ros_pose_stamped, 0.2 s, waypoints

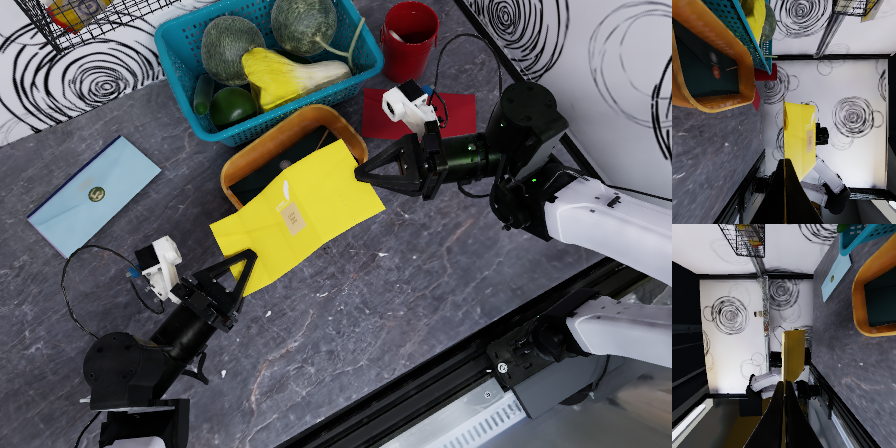R 312 -127 251, 35 94 -4, -3 -3 -100, 2. L 299 53 193, 42 -91 -7, 2 -6 100, 3. Camera 138 11 743, 26 -14 -96, -48 -88 0
right_pose: {position: {x: 0.3117, y: -0.1272, z: 0.2508}, orientation: {x: -0.709, y: 0.132, z: -0.119, w: 0.682}}
right_gripper: {position: 0.0021}
left_pose: {position: {x: 0.2995, y: 0.0529, z: 0.1927}, orientation: {x: 0.713, y: 0.156, z: 0.148, w: 0.667}}
left_gripper: {position: 0.0027}

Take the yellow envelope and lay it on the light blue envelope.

right_pose: {position: {x: 0.3118, y: -0.1272, z: 0.2508}, orientation: {x: -0.709, y: 0.132, z: -0.119, w: 0.682}}
right_gripper: {position: 0.0000}
left_pose: {position: {x: 0.3044, y: 0.0542, z: 0.1926}, orientation: {x: 0.712, y: 0.166, z: 0.156, w: 0.664}}
left_gripper: {position: 0.0000}
